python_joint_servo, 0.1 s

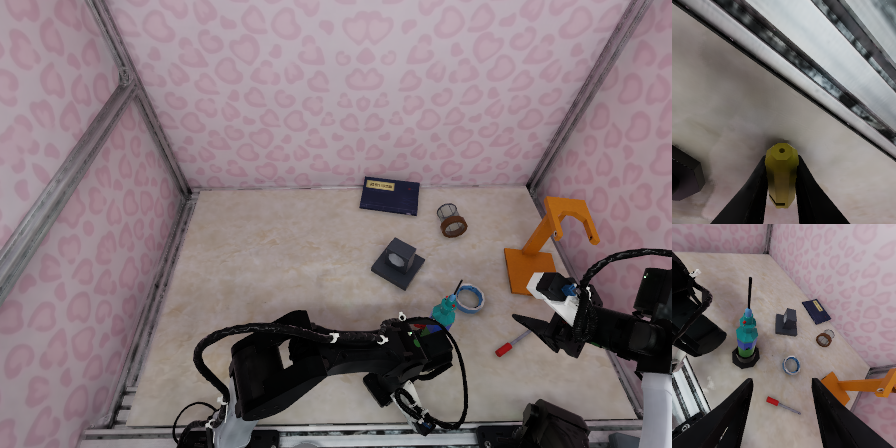R joints -26 43 65 -80 -48 -74, 175 -251 296, 64 52 -57, 75 -58 32, 61. L joints -72 113 74 -52 0 74, 111 -25 20, 0 2 -100, -56 83 2, 27. Camera -108 85 871, 63 -1 -78, -1 -100 0
right.servo_j([-0.457, 0.756, 1.137, -1.394, -0.843, -1.287])
right.gripper.move(0.061)
left.servo_j([-1.250, 1.967, 1.291, -0.903, -0.007, 1.299])
left.gripper.move(0.027)

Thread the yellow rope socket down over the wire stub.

right.servo_j([-0.513, 0.841, 1.249, -1.386, -1.006, -1.332])
left.servo_j([-1.227, 1.863, 1.364, -1.009, 0.031, 1.278])
left.gripper.move(0.000)
